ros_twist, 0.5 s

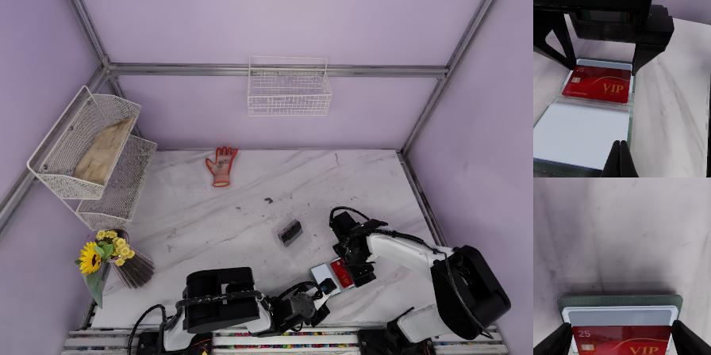R 207 -218 25, 4 -13 -99, -93 -36 0, 85. L 127 -130 22, 44 -79 -43, -87 -49 1, 0. Camera -114 67 889, 63 -2 -78, -1 -100 1

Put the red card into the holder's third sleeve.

right_twist: {linear: {x: -0.006, y: 0.008, z: 0.000}, angular: {x: -0.03, y: 0.00, z: 0.00}}
right_gripper: {position: 0.079}
left_twist: {linear: {x: 0.000, y: 0.000, z: 0.000}, angular: {x: 0.00, y: 0.00, z: 0.00}}
left_gripper: {position: 0.000}
